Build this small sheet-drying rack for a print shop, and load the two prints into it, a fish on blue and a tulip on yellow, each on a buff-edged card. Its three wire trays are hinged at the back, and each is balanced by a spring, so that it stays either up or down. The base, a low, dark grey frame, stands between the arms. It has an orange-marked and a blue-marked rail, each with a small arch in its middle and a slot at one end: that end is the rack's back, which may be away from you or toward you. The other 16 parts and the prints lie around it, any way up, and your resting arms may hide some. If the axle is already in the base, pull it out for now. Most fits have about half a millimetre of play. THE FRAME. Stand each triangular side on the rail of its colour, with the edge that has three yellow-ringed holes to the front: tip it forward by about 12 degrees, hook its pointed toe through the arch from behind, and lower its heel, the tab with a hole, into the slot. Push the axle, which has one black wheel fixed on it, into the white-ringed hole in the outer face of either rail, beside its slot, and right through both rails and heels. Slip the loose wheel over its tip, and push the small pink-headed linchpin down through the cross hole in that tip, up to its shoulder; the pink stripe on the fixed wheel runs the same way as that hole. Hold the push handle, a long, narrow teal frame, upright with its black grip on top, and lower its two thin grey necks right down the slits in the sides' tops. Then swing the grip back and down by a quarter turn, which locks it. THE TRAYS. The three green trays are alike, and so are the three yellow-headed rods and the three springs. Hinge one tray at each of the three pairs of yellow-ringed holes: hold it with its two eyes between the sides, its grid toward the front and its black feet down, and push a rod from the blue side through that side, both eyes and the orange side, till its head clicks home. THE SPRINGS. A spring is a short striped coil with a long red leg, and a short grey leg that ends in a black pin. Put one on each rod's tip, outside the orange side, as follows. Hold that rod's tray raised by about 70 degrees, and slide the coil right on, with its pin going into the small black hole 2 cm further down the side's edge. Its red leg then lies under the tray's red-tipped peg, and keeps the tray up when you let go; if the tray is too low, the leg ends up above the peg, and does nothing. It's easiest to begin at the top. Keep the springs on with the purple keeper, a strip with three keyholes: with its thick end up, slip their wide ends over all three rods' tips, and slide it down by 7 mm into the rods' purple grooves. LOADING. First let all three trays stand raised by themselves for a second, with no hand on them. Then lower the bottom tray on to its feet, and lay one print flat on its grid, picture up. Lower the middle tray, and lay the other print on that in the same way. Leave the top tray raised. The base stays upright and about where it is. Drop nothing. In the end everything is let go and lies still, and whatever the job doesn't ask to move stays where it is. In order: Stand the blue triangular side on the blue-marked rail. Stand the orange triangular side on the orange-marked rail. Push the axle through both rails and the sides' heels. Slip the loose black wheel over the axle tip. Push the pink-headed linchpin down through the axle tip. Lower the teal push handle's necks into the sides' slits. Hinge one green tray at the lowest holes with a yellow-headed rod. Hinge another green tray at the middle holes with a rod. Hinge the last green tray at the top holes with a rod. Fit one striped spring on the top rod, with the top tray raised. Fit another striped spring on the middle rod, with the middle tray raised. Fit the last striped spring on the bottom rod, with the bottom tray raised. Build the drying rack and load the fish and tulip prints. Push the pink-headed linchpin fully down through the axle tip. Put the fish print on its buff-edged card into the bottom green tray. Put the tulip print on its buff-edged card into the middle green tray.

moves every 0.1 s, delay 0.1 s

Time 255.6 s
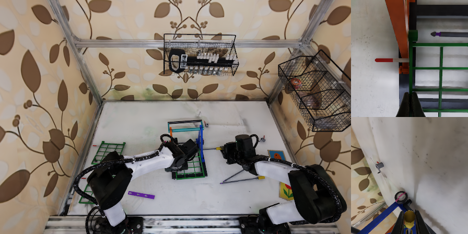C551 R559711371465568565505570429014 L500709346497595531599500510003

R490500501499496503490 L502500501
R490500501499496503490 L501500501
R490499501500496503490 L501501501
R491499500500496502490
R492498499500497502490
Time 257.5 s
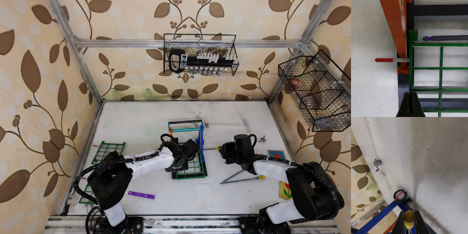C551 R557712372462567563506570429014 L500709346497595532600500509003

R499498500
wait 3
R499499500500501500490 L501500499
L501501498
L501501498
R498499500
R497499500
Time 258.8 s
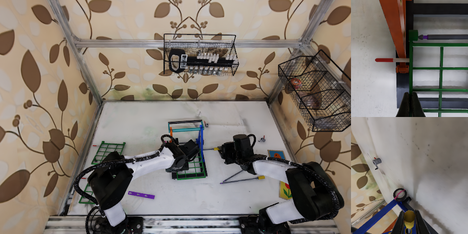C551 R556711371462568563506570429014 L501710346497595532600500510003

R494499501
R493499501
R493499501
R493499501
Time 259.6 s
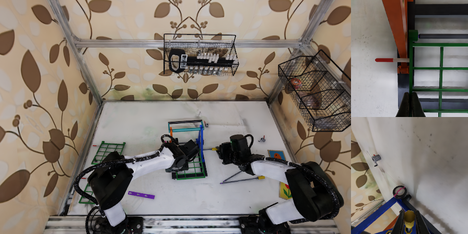C551 R553711371462568563506570429014 L500710346497595532600500509004

R497501502
R498501502
R498501502
R499501502
R499501502
R499502503
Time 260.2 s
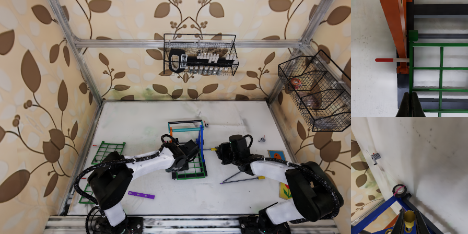C551 R552711370462568563506570429014 L500710346497595532600500509004

R500502503
R501501502
R502501502
R503501502
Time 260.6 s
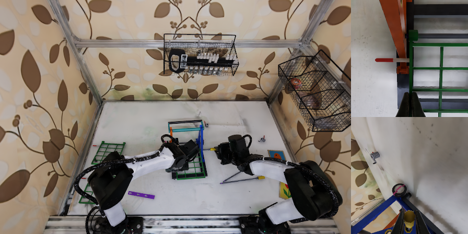C551 R551711371461567563506570429014 L500710346497595532600500509004

R503501502
R500500500500500500490 L500500500
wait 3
R500500500500500500517
R500500500500500500517
R500500499500499500514 L500499500501499500497
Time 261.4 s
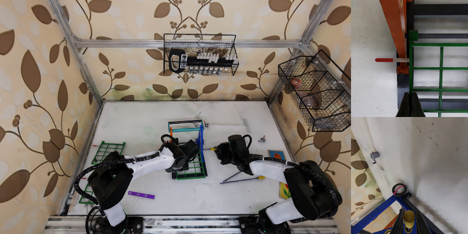C551 R551711370460567563506570429029 L500710346497595532600500509004

R500501499
R506501498
R513501498500499499500
R518500498
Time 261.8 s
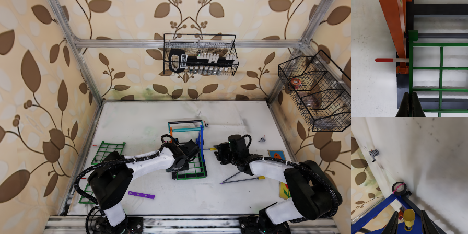C551 R551711370459567562506570429029 L501710346497595532600500509004

R522500497500500498500
R518500496500501498500
R512502493 L498499501
R509505492498501498500 L498499501
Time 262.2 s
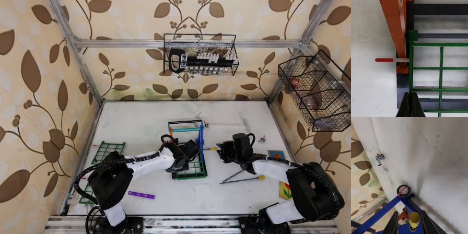C551 R554709372459565564505571430029 L501710346497595532600500510004

R508506492498501498500 L498499501
R508506492498501498476
R508505493498501498476
R508505493498501498489
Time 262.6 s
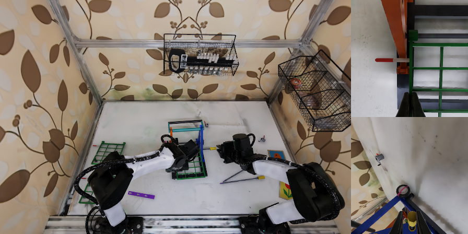C551 R555710371459566563505571430001 L500710346497595532599500510004

R507504495
R505503496499500498505
R503503498499500498505
R502502499
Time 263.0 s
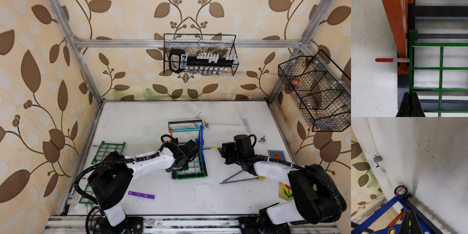C551 R556710370460567563506570429001 L500710346496594533599500510004

hold
hold
hold
hold
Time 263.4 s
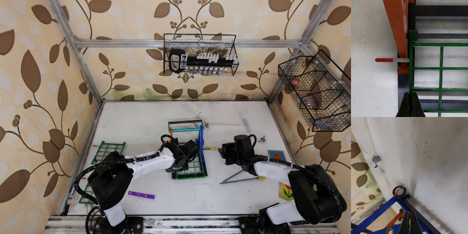C551 R556711370461567562506570429001 L500710346496594533599500510004

R498498502500500499500 L500498500500501501497
R495497503500499499500 L499498499
R495496504 L499497499500501502497
R495495505 L500497500
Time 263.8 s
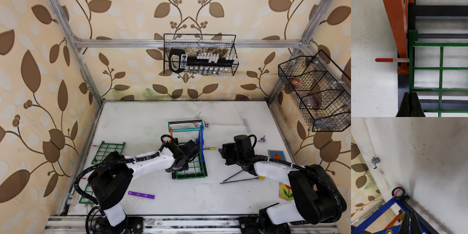C551 R557711370462569562507569428001 L500710346496594533599500510004

R495493506 L500497500
R493494506 L501497501
R491494506 L501497501
R490494506 L501497500
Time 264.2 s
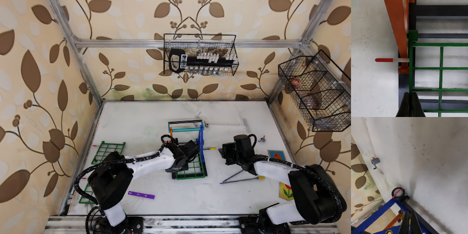C551 R557711370462569562507569428001 L500710346496594533599501510004

R488495505 L501497500
R486496504 L501497501
R485497504 L501498501
R486497505 L502499501
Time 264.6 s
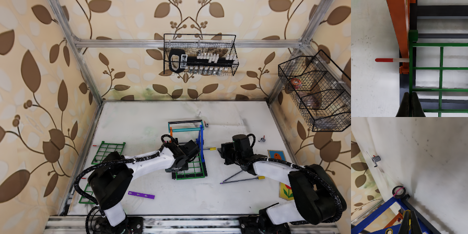C551 R555710370462568562508569429001 L499709346495594533599502510004

R487497505 L502499501
R500500500500500500500 L500500500
R500500500
hold
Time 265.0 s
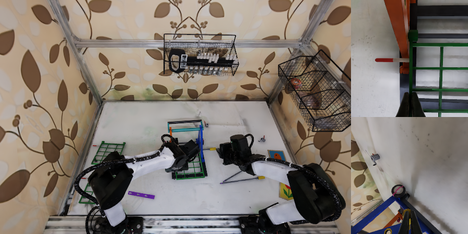C551 R554711370462569562509569428001 L499709346495594532599502510004

R498500499
R500499501 L501501500
R502497502 L501502501
R502497502 L501502501
R500497502500500501500 L501502500
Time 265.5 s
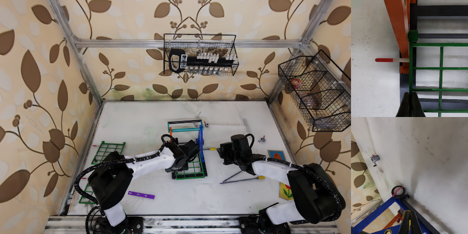C551 R555711370463569562509569428001 L499709346495594532599502510004

R497495502 L501502500
R494495502 L501502500
R492495502 L501502500
R490494502
R490494502
R488494502
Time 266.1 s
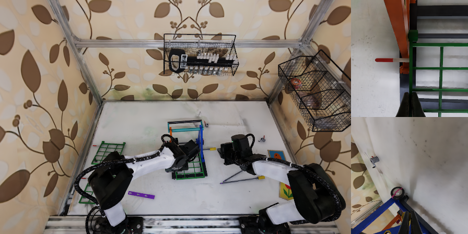C551 R555711370463570562509569428001 L500709346495594533599502510004

R489494503
R488494504
R486494504
R486494504
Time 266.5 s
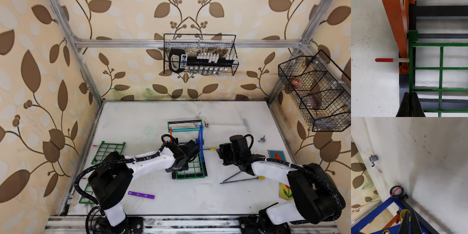C551 R554711369465570562509569428001 L500709346495594533600502510004

R484494504
R481494504501499503500
R482494504501498503500
R480494504500498503500
